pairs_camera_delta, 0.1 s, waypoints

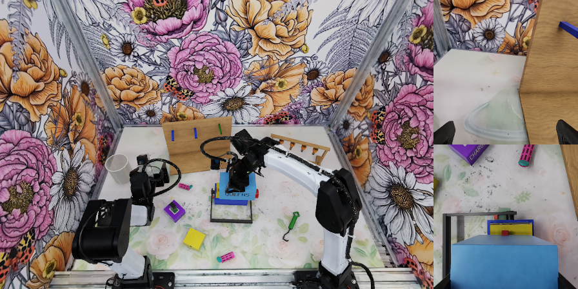R 45 143 860, -48 57 67, 5 -74 67, 76. L -261 90 920, -7 -58 81, 99 -11 0, 93. Camera 880, 0 -65 -76

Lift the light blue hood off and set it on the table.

R: position x=+33 y=-8 z=-29 rotation rx=+1.8 ry=-2.2 rz=+0.2 grip=-10 | L: position x=+0 y=+0 z=+0
